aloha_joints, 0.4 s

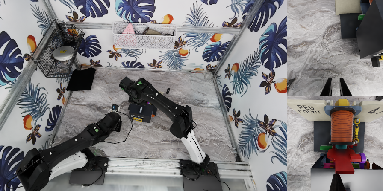R joints 53 131 134 -82 19 62, 335 41 170, 36 -5 -93, -19 -98 -2, 0. L joints -42 55 27 -21 -21 -21, 238 173 107, 70 -14 -70, -21 -98 -2, 11. Camera -144 17 936, 56 0 -83, 3 -100 2
[-0.730, 0.960, 0.466, -0.358, -0.363, -0.367, 0.12, 0.919, 2.288, 2.342, -1.436, 0.332, 1.074, 0.00]

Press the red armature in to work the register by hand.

[-0.730, 0.960, 0.466, -0.358, -0.363, -0.367, 0.11, 0.877, 2.340, 2.430, -1.476, 0.333, 1.042, 0.00]
